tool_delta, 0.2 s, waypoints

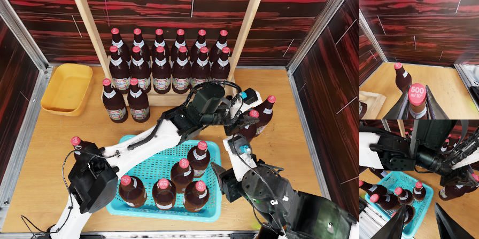R 130 561 191, -40 55 73, 88 0 47, 56. L 238 604 346, 95 26 14, 15 0 -99, 29. Camera 867, 3 88 48, 100 -3 0

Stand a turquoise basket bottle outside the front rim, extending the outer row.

R500500501500500500501 L511478489516502496471
